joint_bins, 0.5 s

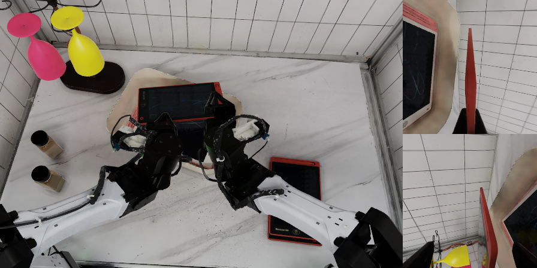R joints 47 96 57 19 35 103, 396 -24 210, 94 18 -28, -28 -2 -96, 88. L joints -45 88 48 14 -44 -110, 375 96 196, 95 2 -32, 32 4 95, 5. Camera 14 -3 877, 43 1 -90, 5 -100 1

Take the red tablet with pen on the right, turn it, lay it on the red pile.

128 128 127 128 128 128 242 128 128 128 128 128 128 0
